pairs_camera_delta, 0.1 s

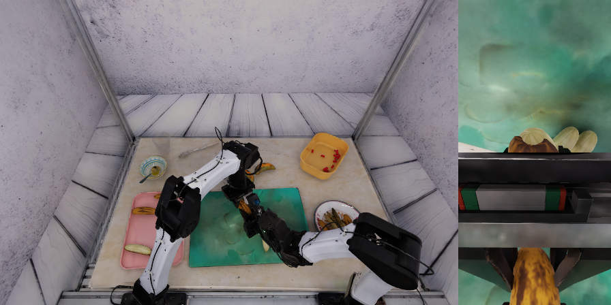R 59 203 852, -49 -35 80, 85 -40 34, 25. L 40 184 876, 10 77 63, 85 -40 35, 24. Camera 888, -1 -66 -75

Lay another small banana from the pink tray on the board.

R: position x=+0 y=+1 z=+1 rotation rx=-0.4 ry=-0.1 rz=+0.1 grip=+13 | L: position x=-1 y=-1 z=+0 rotation rx=+0.2 ry=-0.1 rz=+0.0 grip=-1
